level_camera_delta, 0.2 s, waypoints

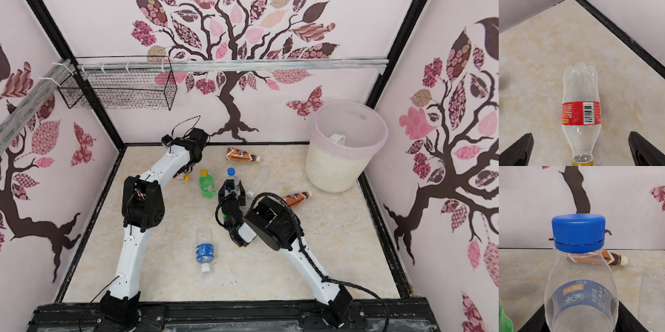R -72 812 573, -2 0 100, 100 -2 2, 53. L -308 783 660, -57 71 41, 60 2 80, 89. Camera 887, 0 77 63, 100 1 0

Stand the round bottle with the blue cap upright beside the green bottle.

R500502500499499499489 L500500500500500500501
